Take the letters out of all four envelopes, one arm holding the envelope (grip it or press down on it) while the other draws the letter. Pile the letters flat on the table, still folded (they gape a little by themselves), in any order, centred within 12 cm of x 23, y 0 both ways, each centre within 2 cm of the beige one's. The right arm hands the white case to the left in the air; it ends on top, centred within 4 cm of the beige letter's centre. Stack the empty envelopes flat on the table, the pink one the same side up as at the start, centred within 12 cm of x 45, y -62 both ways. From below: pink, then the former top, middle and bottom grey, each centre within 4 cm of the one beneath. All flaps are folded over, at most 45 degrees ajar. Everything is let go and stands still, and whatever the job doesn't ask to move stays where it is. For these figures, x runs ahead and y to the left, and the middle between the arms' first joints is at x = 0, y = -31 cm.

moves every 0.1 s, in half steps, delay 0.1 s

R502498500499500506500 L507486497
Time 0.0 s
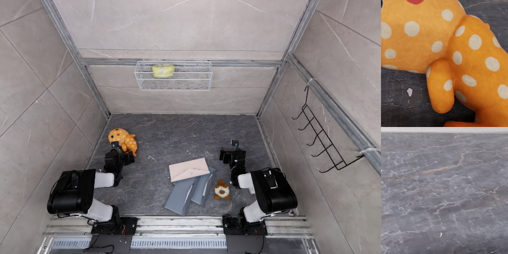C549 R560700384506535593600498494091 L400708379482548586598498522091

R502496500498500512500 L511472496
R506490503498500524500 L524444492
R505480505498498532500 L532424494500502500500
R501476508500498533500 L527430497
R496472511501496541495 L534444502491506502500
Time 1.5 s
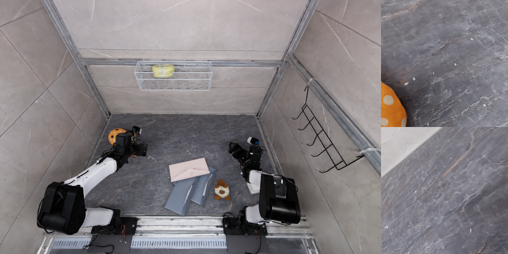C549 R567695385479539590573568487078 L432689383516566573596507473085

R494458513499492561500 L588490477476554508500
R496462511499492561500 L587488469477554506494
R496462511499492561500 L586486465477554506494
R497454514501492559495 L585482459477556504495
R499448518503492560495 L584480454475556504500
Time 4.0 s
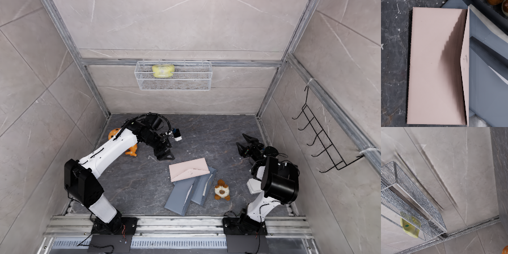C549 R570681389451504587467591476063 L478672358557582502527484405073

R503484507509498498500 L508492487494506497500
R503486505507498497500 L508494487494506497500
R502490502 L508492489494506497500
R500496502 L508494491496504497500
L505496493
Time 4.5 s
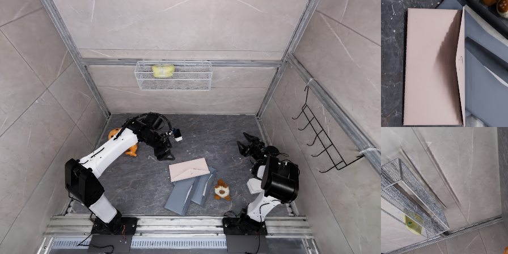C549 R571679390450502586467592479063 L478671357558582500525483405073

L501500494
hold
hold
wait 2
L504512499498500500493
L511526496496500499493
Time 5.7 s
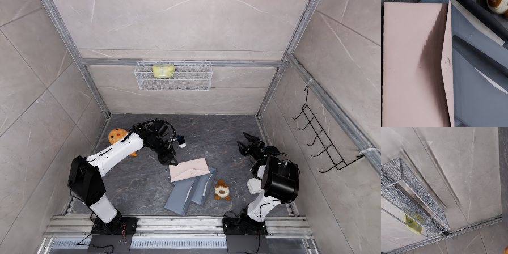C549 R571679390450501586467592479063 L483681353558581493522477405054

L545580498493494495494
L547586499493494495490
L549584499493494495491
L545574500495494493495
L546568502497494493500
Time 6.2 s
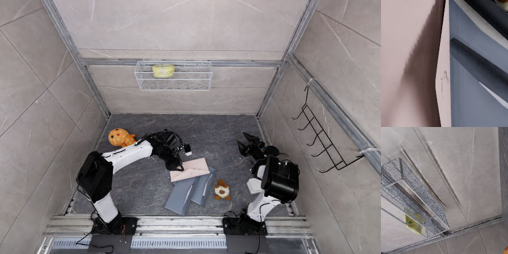C549 R571679390450501586468592480063 L491699350558580488522471407037

L544560502497494493500
L538550503499494496500
L534544502499494496500
L528538503
L526536505
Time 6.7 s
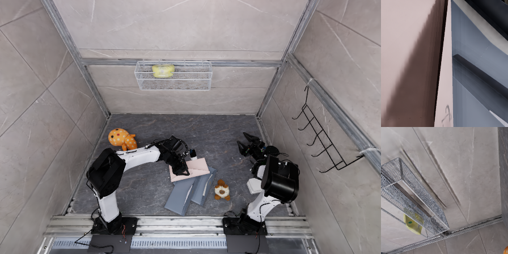C549 R571679390450502586468592479063 L498707349561579488522469407037

L518532503
L514528503
L510526502
L508526499
L502524498
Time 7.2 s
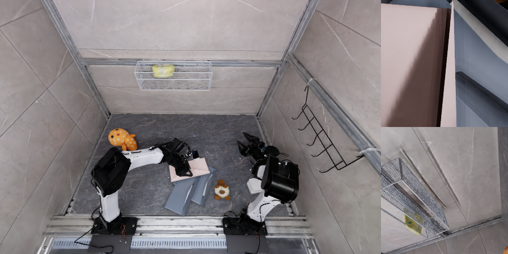C549 R571679390450502586467592479063 L502710350562578488522469407037

L498520500
L498514498499496504463
L499512496499496504463
L499508492499496504484
L498506489
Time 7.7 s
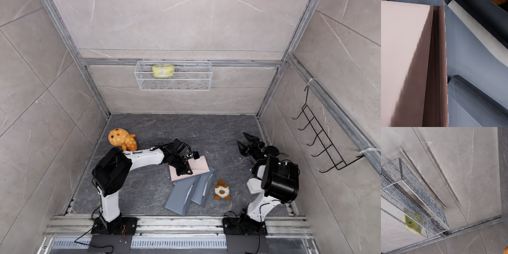C549 R571679390450502586468592479063 L503711349562577488521469407000

L496506491
L493506493
L492508497501496504500
L491508496
L491508496
L491506496501496504500
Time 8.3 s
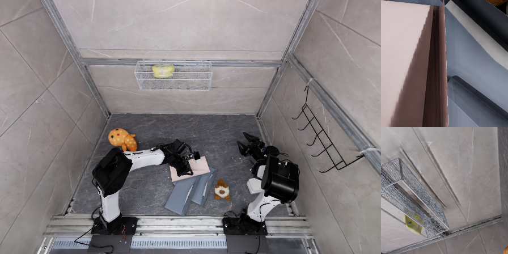C549 R571679390450502586468592479063 L503711348562577488521468408001

L492506497501496504500
L492506499
L492506499
L494506499
L494506499
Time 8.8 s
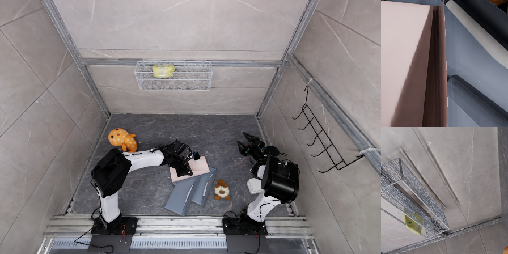C549 R571679390450502586468592479063 L503711348562578489522469408001

L494506499
L494506499
L494506499
L496506499
L496506499
L496504499
L496504499
L498504500
L498504500
hold
L498504500
L498504500
L498504500
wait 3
R496500499 L497488504504502501500
R490500500500496500500 L497472508510502500500
R482500499500494500500 L495442515520506500500
R472500499500492500500 L496414522529508497500
R466500498500490500500 L505394529536510492500
R460500499500488500500 L515370541546514484500
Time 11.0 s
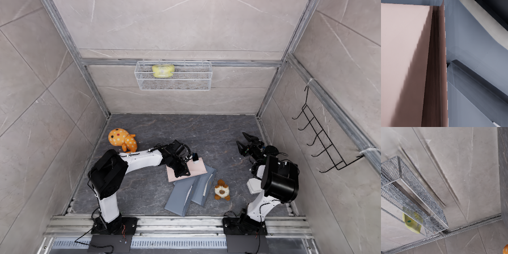C549 R569679390448502586468592479063 L498709347556582492524474406001

R460500499500488500500 L522354549553516479500
R462500497500488500500 L522366545551514479500
R458500496500486500500 L519376542555516480500
R454500498500484500500 L513386539559518478500
R448500496500482500500 L511390541565520479500
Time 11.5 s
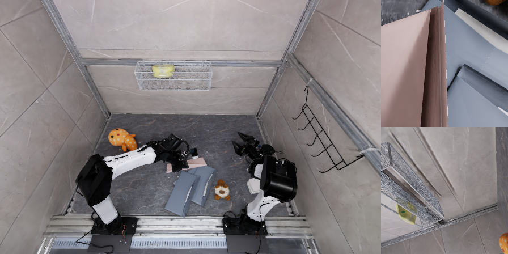C549 R562679390442502582470592476063 L497694352557582508517498401001

R443500498500482500500 L509392538569522478500
R444500496500482500500 L509396538571522477500
R444500496500482500500 L511398539571522477500
R446502496500482500500 L510396543574522475500
R446502496500482500500 L514394547576522473500
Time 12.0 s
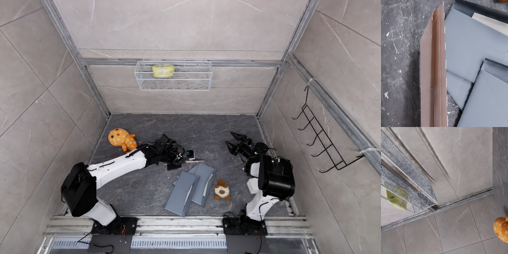C549 R553679390435502576472592474063 L493687354560576523507524403001

R446502496500482500500 L508402554576522473500
R446500496500480500500 L505408562578520474500
R446498494500480500500 L502414565578522474500
R446500494500480500500 L502414567580522474500
R444502494500482500500 L504410568582524472500
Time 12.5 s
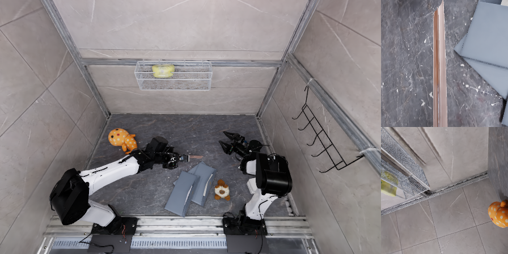C549 R543679390427501568475592471063 L488686360565565539498553415001

R444502494498482500500 L506406564585526471500
R444502494500482500500 L507402560585530469500
R446500494500482500500 L508398558587530471500
R446502494500482500500 L508400558587530471500
R446502494500482500500 L508408554586530475500
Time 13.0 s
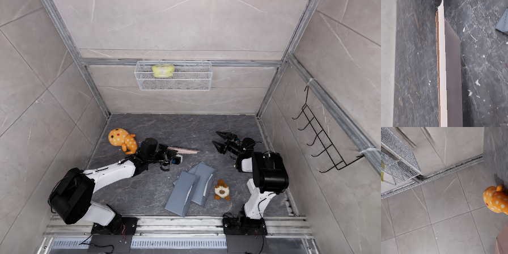C549 R533679390420501560478592469063 L482686370572547552494578438001

R446500494500480500500 L505414550586532477500
R446502494498480500500 L501410547588532477500
R448502493498482500500 L502406543586530477500
R453504491498484500500 L502406533581528478500
R461506491498486500500 L506406521571526480500
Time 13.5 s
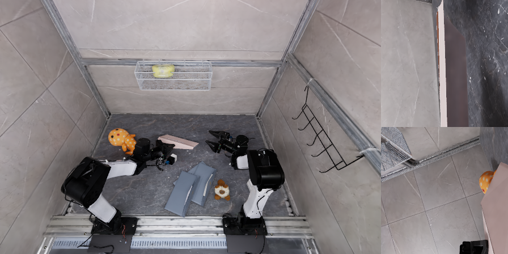C549 R523679390414501552481593467063 L478686381579526555493594466001

R467506494498488500500 L510410510560522483500
R473504493498488500500 L511414504552520485500
R473502493498490500500 L512422502545516488500
R473502493498490500500 L508430503541514489500
R477504492498490500500 L508436503534512490500
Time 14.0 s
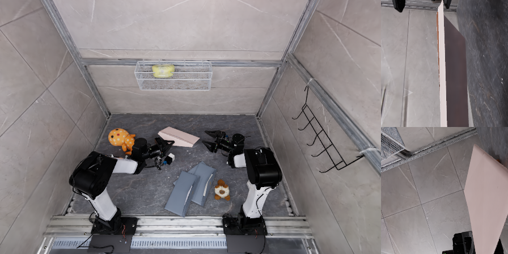C549 R518679390412501547483593466063 L478683383584512553496599484001

R479504494498492500500 L508438503530510491500
R479504494498492500500 L508438501528510491500
R481504492498492500500 L508440501526510491500
R485504493500494500500 L508440501526510491500
R491504494 L508442501526508491500
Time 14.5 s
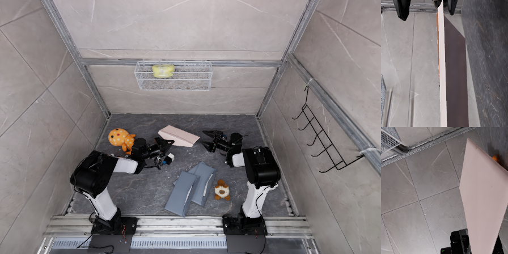C549 R516679390410501545484592465063 L478682383585510552496599488001

R491502494 L508446503524506492500
R491500492 L505456505520504493500
R491500492 L503470505513502496500
R493500495 L502484502507502497500
R495500495
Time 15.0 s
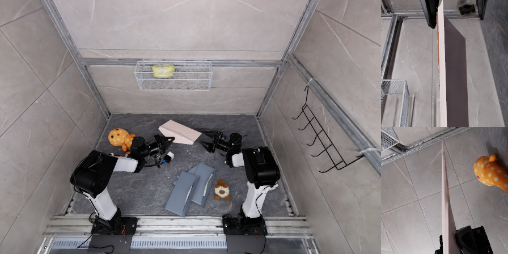C549 R515680389410502543485592465063 L479675383587501550500600499001

hold
L498504502
L498504502
L500504502
hold
hold
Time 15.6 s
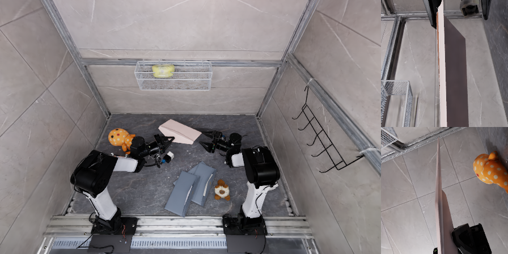C549 R514680389410501543485592465063 L479675384587500549500600499001

hold
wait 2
R493500503498502500490
R485502503498504500490
R468500508498508500475
R456502516498514500480
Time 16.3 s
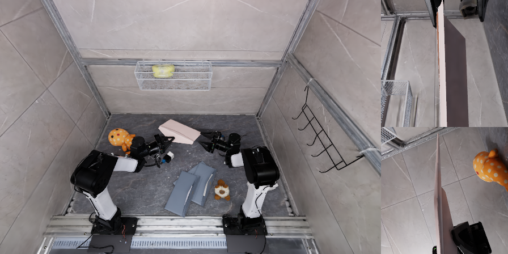C549 R511679388409501542485593465045 L479675384587500549500600499001

R461502521498516500481
R475502526498518500491
R493500527498516500485
R504498525500514500490
R504498521498510500488
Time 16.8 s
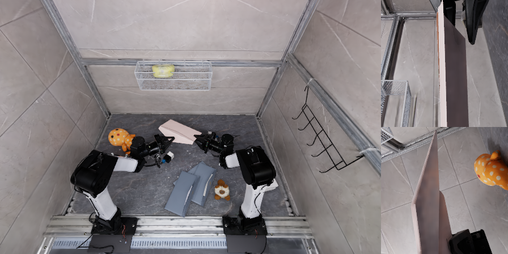C549 R505680389411501546484593466017 L479675384587501549500600498001

R503500517498508500493
R501500514498506500494
R499502514498506500500 L500496500
R500502512 L500496500
R500504512 L500494500
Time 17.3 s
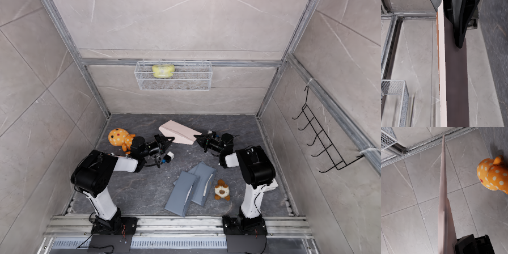C549 R505679390412501547483593467006 L479676384587502550500600497001

R498504510498504500494 L500494498
R498502512498504500494 L500494498
R498502510 L500494498
R498502510 L498494498
R498502510 L498494500502500500530
